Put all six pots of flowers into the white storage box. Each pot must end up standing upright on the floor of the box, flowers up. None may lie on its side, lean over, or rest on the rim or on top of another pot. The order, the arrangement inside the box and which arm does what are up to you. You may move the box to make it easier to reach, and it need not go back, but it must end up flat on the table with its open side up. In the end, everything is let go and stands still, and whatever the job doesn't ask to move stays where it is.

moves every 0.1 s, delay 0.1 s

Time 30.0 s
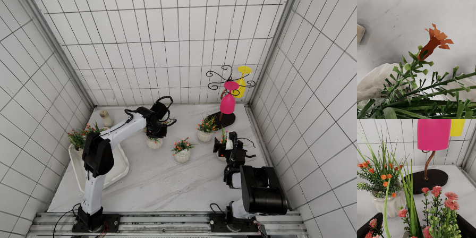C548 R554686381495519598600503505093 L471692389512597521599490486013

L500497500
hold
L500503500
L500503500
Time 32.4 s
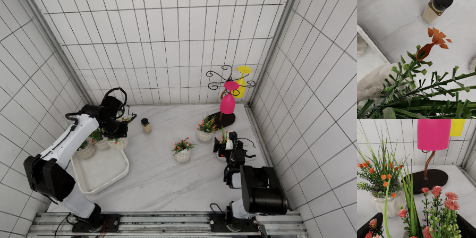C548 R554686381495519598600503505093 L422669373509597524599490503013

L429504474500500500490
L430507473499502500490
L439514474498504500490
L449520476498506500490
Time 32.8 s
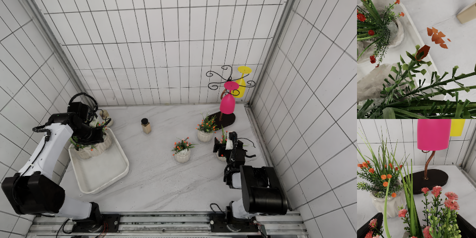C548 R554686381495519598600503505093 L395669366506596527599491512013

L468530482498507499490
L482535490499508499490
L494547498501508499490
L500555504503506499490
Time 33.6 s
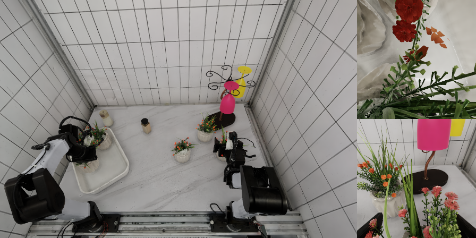C548 R554686381495519598600503505093 L386695358508597522599490508012

L499519510503502499490
L500514506
L501510503
L502509500
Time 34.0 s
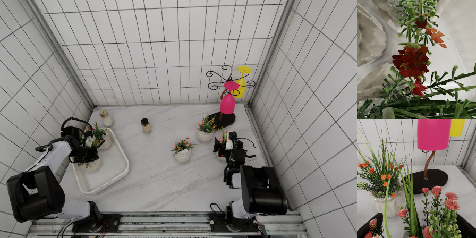C548 R554686381495519598600503505093 L386697361507596526599491507012

L502510499498501498490
L502509498498501498490
L502506498
L501502499
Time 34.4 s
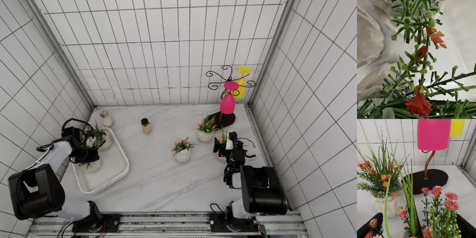C548 R554686381495519598600503505093 L386700361509597525599489506012

hold
hold
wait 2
L500499500500500500514
L500499500500500500514
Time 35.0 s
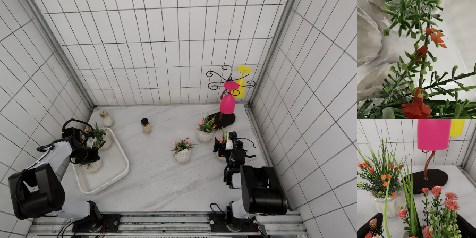C548 R554686381495519598600503505093 L386700361509596525599489506013

L500490500500500500512
L500481499
L501467499499499501500
L502456499499498501500
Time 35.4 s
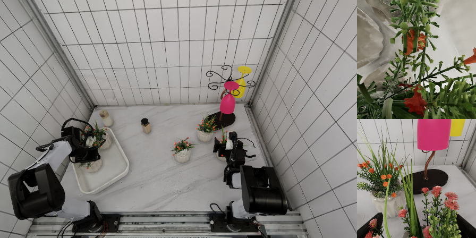C548 R554686381495519598600503505093 L386697362509596526599489506025

L511456497498494503508
L520463494496490504508
L539476493493482507505
L548483494492474511500
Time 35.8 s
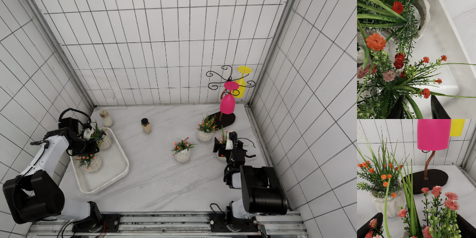C548 R554686381495519598600503505093 L392684364504596528599493509032

L555491497491465515500
L554495499491457518500
L543506500491457518500
L533512498491460517500
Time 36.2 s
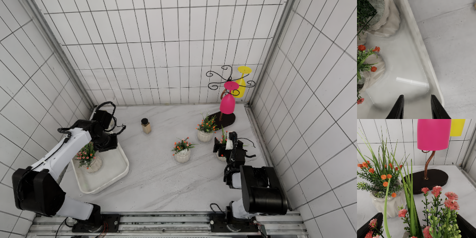C548 R554686381495519598600503505093 L417682367488598519595506530033

L515515494494468514500
L503514493497475512500
L494507493499483509500
L492502493499489508500
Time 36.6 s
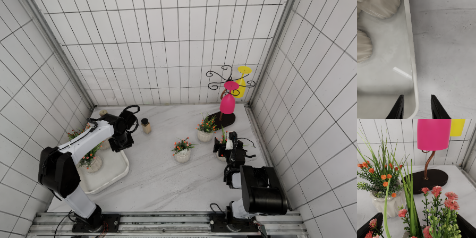C548 R554686381495519598600503505093 L423687367478597510585514551033

L492500494499494507500
L493500494498496507500
L493500494498498506500
L493500494498498506500
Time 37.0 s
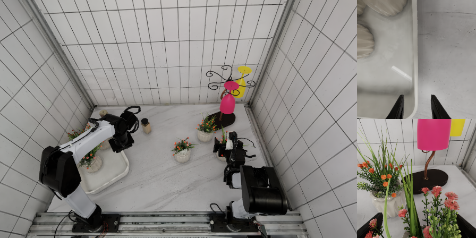C548 R554686381495519598600503505093 L422687367476597510582515555033

L494500495498499505500
L496500496498499504500
L498500498
hold
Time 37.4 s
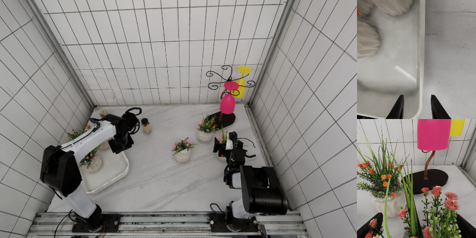C548 R554686381495519598600503505093 L421688365471596507581520556033

hold
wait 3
L498506504
L495512507
L494522508
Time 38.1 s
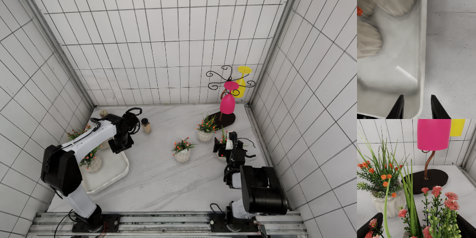C548 R554686381495519598600503505093 L421688366471595508580520556033

L494530507500502500500
L494536503
L496537503
L497531504
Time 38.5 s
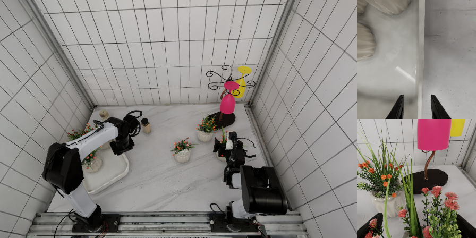C548 R554686381495519598600503505093 L420696366471595507581520555033

L497527504
L497518504
L497511502
L496507501
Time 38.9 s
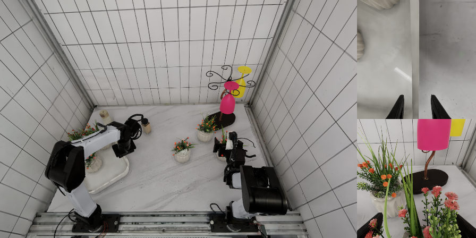C548 R554686381495519598600503505093 L421701368472596509581519555033

L496507499
L495507498
L495507498
L495505498499500500467
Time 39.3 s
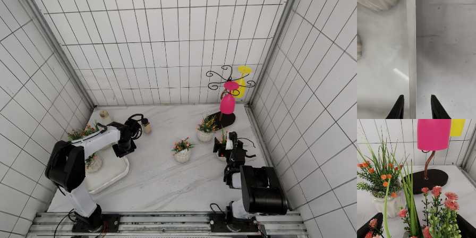C548 R554686381495519598600503505093 L420702368472595509581519555033

L497502499499500500467
L499501499500500500486
L501501499500500500494
L507500500500500499494
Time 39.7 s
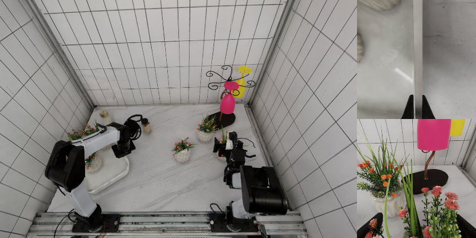C548 R554686381495519598600503505093 L419703367471595508581520555007

L514500499500500500494
L526500499
L538500500
L554500498
L563500496500500496494
L568500494499499495494
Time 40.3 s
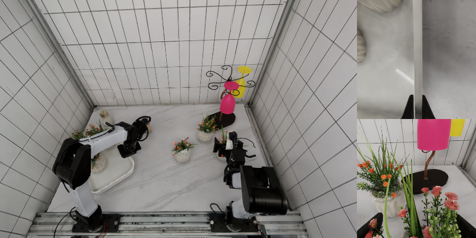C548 R554686381495519598600503505093 L430703368467594510581523554007

L569500491499498495494
L569500489499497495494
L568500486498497495494
L566500483498496495494
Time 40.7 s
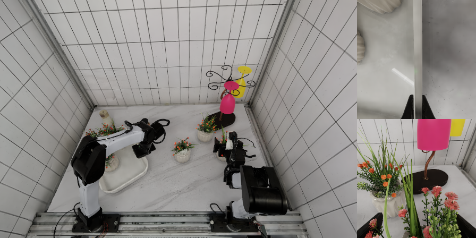C548 R554686381495519598600503505093 L449703367467594512582522553007

L564500481497496495494
L558500480497496495494
L552500480497496495494
L541501481496496495494
